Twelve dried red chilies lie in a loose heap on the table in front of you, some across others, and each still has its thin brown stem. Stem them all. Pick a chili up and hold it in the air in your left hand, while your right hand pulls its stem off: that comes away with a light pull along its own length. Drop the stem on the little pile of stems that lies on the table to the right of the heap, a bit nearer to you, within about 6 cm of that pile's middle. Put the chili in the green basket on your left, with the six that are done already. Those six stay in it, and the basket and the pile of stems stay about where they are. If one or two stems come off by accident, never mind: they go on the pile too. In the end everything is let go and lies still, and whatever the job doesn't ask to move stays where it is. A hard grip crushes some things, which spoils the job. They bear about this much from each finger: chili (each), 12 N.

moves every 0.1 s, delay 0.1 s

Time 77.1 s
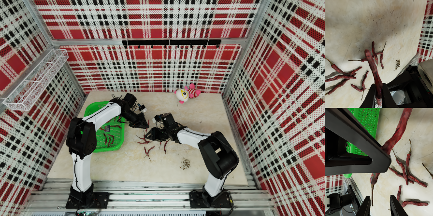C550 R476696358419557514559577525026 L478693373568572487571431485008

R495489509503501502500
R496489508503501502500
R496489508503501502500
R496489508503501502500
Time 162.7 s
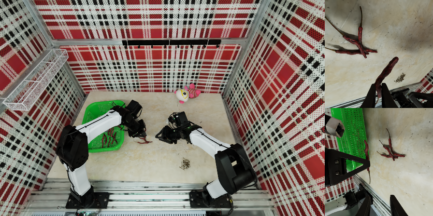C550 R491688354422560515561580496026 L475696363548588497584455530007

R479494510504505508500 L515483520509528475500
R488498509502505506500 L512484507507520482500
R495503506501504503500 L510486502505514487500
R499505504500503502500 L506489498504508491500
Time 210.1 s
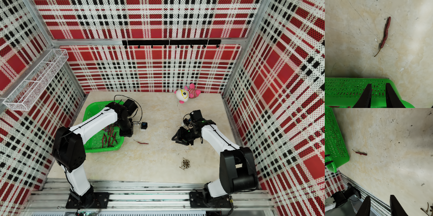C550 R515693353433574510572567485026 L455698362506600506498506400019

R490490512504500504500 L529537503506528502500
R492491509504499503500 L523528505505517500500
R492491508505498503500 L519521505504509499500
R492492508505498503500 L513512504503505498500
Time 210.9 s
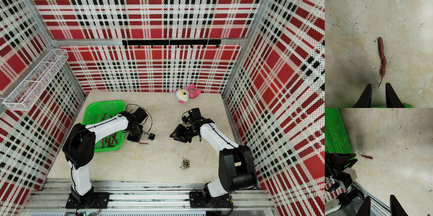C550 R513691355431572513570570486026 L462710363506599510475512404019

L504503496
L504503496
L502503497
L500502498
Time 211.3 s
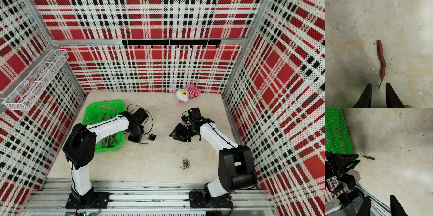C550 R512690356431571513570570487026 L463710362506599510474512404019

hold
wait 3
L502503499497501500500
L504508498494501501500
L506514497492502502500
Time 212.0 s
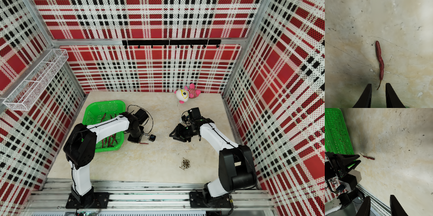C550 R512690356431571513570570487026 L463711362505599509473510404019

L507516498493502502500
L506513497494502502500
L505510497495501501500
L505506499497501500500
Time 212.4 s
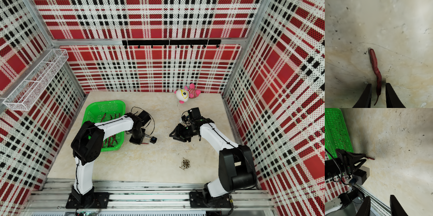C550 R512690356431571513570570487026 L464718361501600502472502404019

L505503500
L505499500
L505499501
L505499501
L505499500
L505499501
L505499501
L505499501
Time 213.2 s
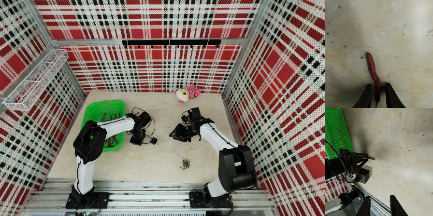C550 R512690356431571513570570487026 L464720361501600501472501404019

L503499500
L502499499
hold
hold
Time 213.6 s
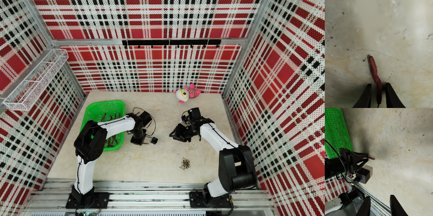C550 R512690356431571513570570487026 L465720361502600500471501404019

hold
hold
L499499501500499501487
L499499501500500501487
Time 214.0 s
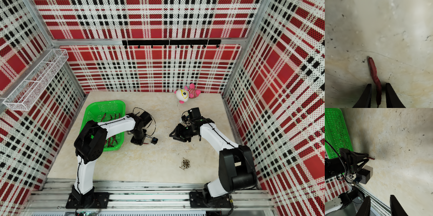C550 R512690356431571513570570487026 L465720361502600500471500404015

L499499500500500501495
L498500499
L498500499
L498500499
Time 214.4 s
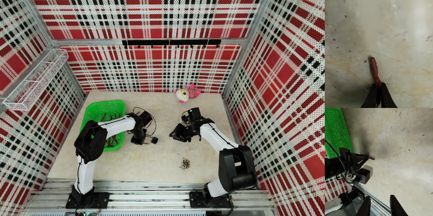C550 R512690356431571513570570487026 L466720361502600500471500404006

L498500500500500501508
hold
hold
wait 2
L500491501
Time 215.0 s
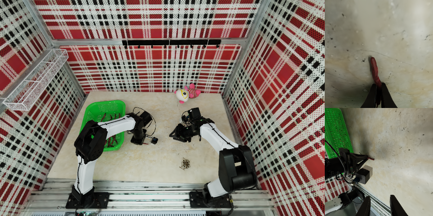C550 R512690356431571513570570487026 L465720361501600500471500404006

L500483500
L501473501496492498500
L502467500493484495500
L503466499487473492500
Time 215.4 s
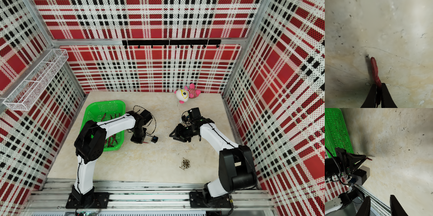C550 R512690356431571513570570487026 L466715362501600499473499404006

L502471495481465489500
L502476495477459488500
L505480493475457488500
R491499500502501502500 L510481493474456488500
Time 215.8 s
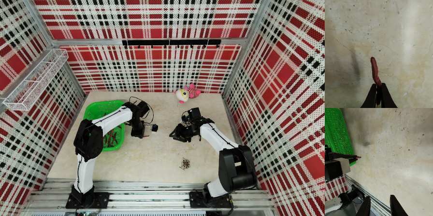C550 R512690356431571513570570487026 L467705364513599489503489401006

R482498500504502504500 L514480495474456487500
R468495500508504507500 L517479498475456486500
R458491504511506509500 L519480501475455486500
R451488509514508511500 L521481504475455485500
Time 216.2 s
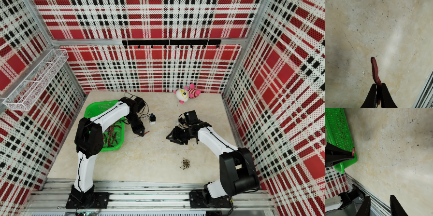C550 R506691352429569514568572489026 L470700364530593478539467414006

R449485514516510513500 L524482507476455485500
R454484518516511513500 L525483511477455484500
R460482520515512513500 L526484513477455484500
R468480522514511511500 L524483513479457484500
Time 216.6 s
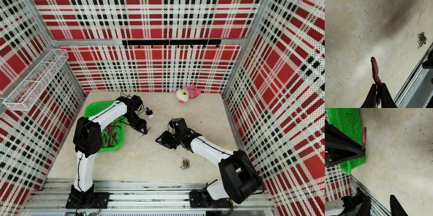C550 R491692349424561523562578494026 L476698366549584475565446447006

R475482520512509510500 L524476516482459484500
R485487518508507507500 L518473515490470487500
R492494515505506504500 L513472514497481489500
R497498512503504502500 L508476511501490491500
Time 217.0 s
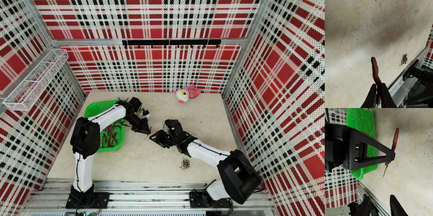C550 R484687352421553532555583498026 L481698367562575480574435484006

R497500509502503502500 L504481506502495493500
R497501508 L502484504502497494500
R498501507 L501484503502498495500
R498501506 L500486503502499495500
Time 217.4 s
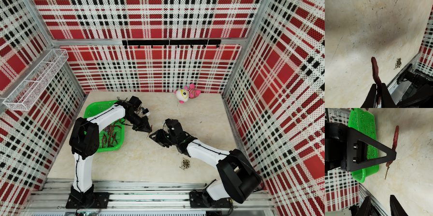C550 R484687353422551535554584498026 L482696369566573483573432489006

R499499504 L500490503502499497500
R499499503 L500496501
hold
L500502499
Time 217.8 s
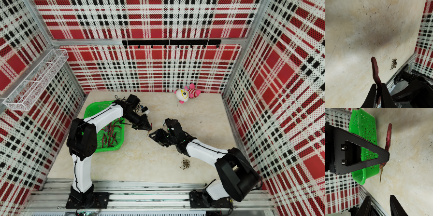C550 R483687354421550536553585498026 L483692370569571485570430488006

hold
hold
R497502506496502500500
R494505512491505501500
R491506515492504501500
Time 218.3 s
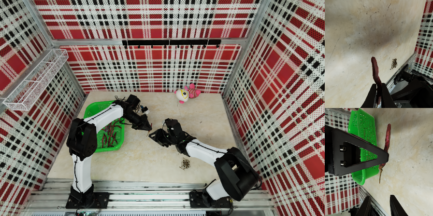C550 R483688355422551535554584496026 L482692370569571485570430489006

R488503516494503501500
R489500512497501500500
R489498509
R490497506499499500500
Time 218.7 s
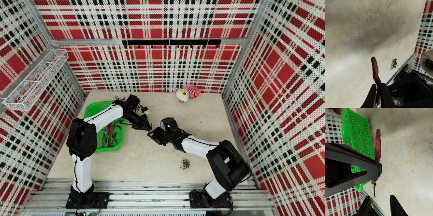C550 R480692359423554534554584488026 L482692370569571485570430489006

R490498504
R490498504
R491499503499498500500
R493497502
